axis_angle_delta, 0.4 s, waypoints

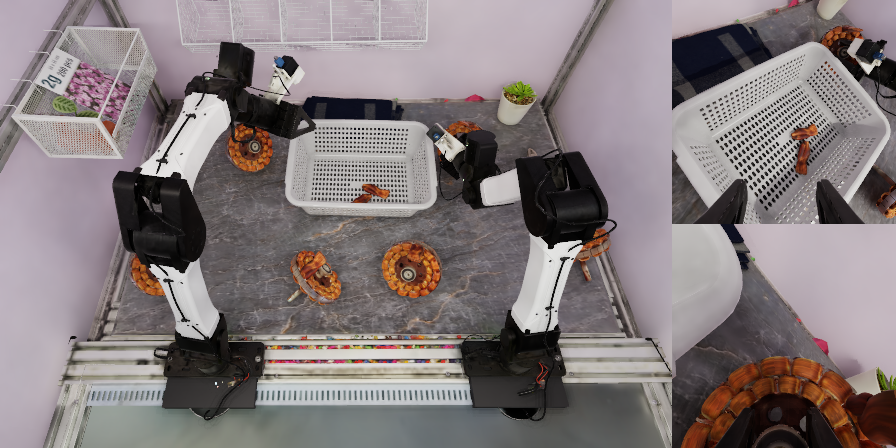R 524 -250 82, 93 4 -37, 31 -65 70, 31. L 440 124 240, 35 -68 -65, -65 -67 35, 44. Camera -189 42 872, 51 1 -86, 0 -100 -2

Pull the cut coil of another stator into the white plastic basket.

right position: 0.5 -0.2 3.6; rotation: 0.58 -0.76 -0.30 4.2; gripper: 0.0
left position: -0.5 -0.5 -0.9; rotation: -0.38 0.89 -0.24 4.3; gripper: 4.3
